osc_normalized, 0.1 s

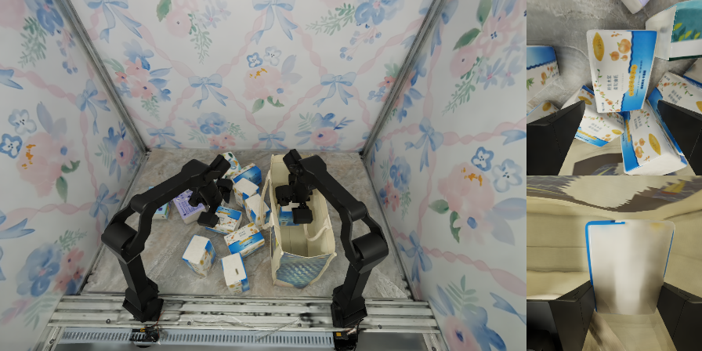R 324 -170 145, 8 2 -100, 99 6 8, 52. L 309 104 118, 1 -19 -98, 97 -25 6, 86. Camera -126 -51 867, 63 1 -77, 3 -100 1

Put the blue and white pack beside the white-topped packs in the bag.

[0.001, -0.005, -0.014, 0.000, 0.000, 0.000, 0.73, 0.001, 0.000, -0.010, 0.008, 0.013, 0.000, -0.99]
